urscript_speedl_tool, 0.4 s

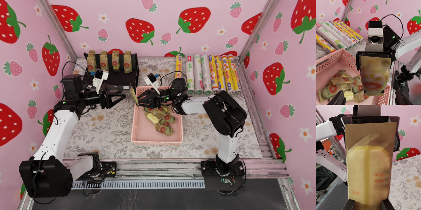R -94 654 410, -95 -9 -29, -29 50 81, 31. L -163 606 421, 94 17 30, 35 -48 -81, 63. Camera 889, -1 86 51, 100 1 0

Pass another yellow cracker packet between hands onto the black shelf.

speedl(in_tool([-0.001, -0.001, -0.001, 0.00, 0.00, 0.00]), a=5) # right
rq_move(175) # right
speedl(in_tool([0.000, 0.000, 0.000, 0.00, -0.01, 0.00]), a=5) # left
rq_move(81) # left
